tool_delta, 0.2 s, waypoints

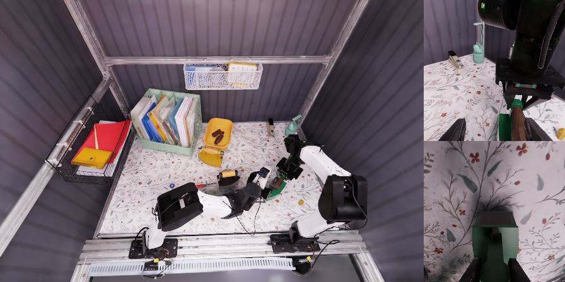R 356 781 406, 0 100 0, 72 0 -70, 24. L 250 707 369, 68 12 72, 73 -8 -68, 57. Camera 883, 0 78 63, 100 0 0

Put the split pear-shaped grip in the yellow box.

R500500500500500500491 L440535496499486508501
